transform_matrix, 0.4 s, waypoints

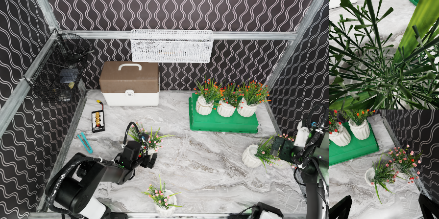R 200 -386 279, 65 -26 -71, -37 -93 0, 98. L 311 147 33, 70 -35 -62, -45 -90 0, 100. Camera -129 61 894, 63 0 -77, 1 -100 1
right matrix: 0.664 -0.367 0.651 0.200 -0.262 -0.930 -0.257 -0.386 0.700 0.000 -0.714 0.279; gripper: 0.098
left matrix: 0.552 -0.445 0.705 0.311 -0.274 -0.896 -0.351 0.147 0.787 0.001 -0.616 0.033; gripper: 0.100

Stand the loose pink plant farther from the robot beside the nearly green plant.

right gripper: 0.100
left matrix: 0.520 -0.445 0.729 0.329 -0.258 -0.895 -0.363 0.138 0.814 0.000 -0.581 0.042
